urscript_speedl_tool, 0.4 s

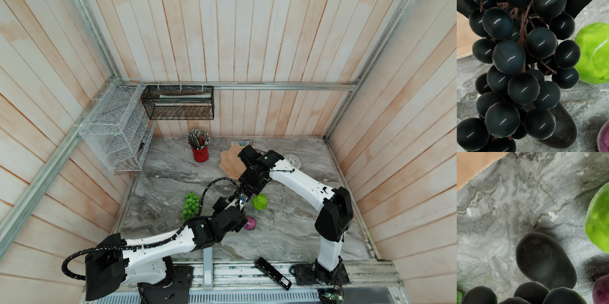R 89 755 408, -18 97 14, 77 23 -59, 58. L 26 754 315, 36 59 73, 77 26 -59, 92. Camera 910, 0 78 63, 100 0 0

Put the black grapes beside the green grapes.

speedl(in_tool([0.000, 0.000, 0.000, 0.00, 0.00, 0.00]), a=5) # right
rq_move(206) # right
speedl(in_tool([0.002, -0.002, 0.046, -0.01, 0.02, 0.01]), a=5) # left
rq_move(0) # left
